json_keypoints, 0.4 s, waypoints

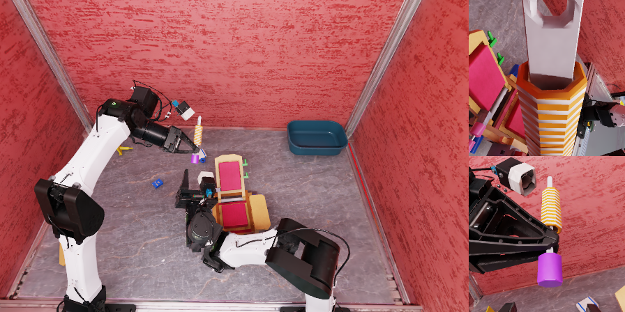R 314 44 255, 98 12 16, 16 -92 -35, 42. L 382 51 283, -5 -87 -49, -58 -37 73, 12. Camera -117 -55 872, 63 -1 -78, 1 -100 2
{"right": {"points": [196.5, 29.7, 236.4, 309.1, 72.4, 266.0, 319.4, 14.8, 244.2]}, "left": {"points": [387.0, 156.1, 341.5, 372.4, 45.5, 294.6, 390.6, 57.3, 271.7]}}

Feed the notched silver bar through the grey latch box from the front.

{"right": {"points": [209.3, 31.6, 238.3, 321.8, 74.7, 268.3, 332.2, 15.8, 246.0]}, "left": {"points": [387.1, 156.1, 341.6, 375.8, 47.6, 290.5, 387.4, 55.1, 276.0]}}
